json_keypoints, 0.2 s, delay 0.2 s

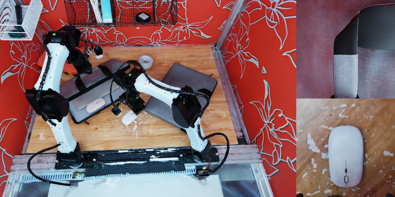R 232 25 100, -12 12 -99, 76 65 -1, 81. L 395 231 210, 14 -18 -97, -84 -55 -1, 18. Camera -155 -31 916, 48 -3 -88, -5 -100 1
{"right": {"points": [246.6, 10.7, 218.0, 193.6, -7.5, 100.4, 270.8, 57.9, 99.0]}, "left": {"points": [378.7, 253.1, 327.0, 379.2, 220.8, 209.9, 411.0, 241.7, 210.4]}}

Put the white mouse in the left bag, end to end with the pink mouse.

{"right": {"points": [243.9, 22.2, 163.7, 194.1, 6.2, 44.2, 271.1, 73.5, 46.9]}, "left": {"points": [378.7, 253.1, 326.8, 386.6, 225.7, 209.8, 403.3, 236.7, 210.1]}}
